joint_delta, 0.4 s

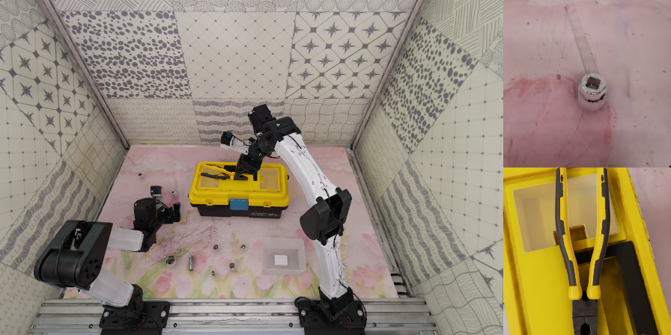R joints 28 122 138 -79 -22 -43, 398 -20 257, 19 54 -82, 97 -26 5, 54. L joints -5 90 21 37 -4 -3, 367 282 44, 85 -1 -53, 1 -100 3, 92. Camera -140 -52 873, 65 -1 -76, 0 -100 0

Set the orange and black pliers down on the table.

R506512509500491495501
